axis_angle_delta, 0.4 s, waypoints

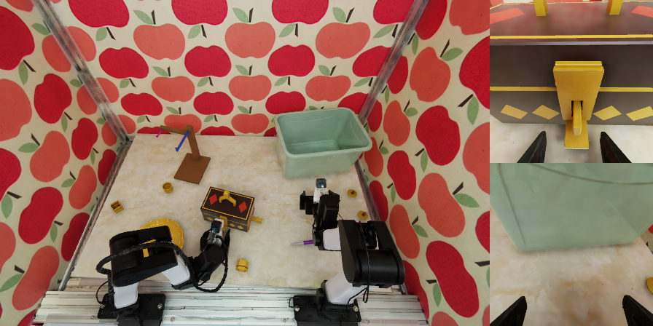R 381 -329 78, 91 -11 -40, -6 -99 13, 93. L 249 38 25, 90 -23 -37, -25 -97 -1, 51. Camera -87 -64 885, 61 2 -79, 1 -100 -1

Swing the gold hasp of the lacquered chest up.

right position: 0.0 0.0 0.0
left position: 0.5 -0.6 0.1; rotation: -0.48 0.01 -0.88 1.9; gripper: 5.0
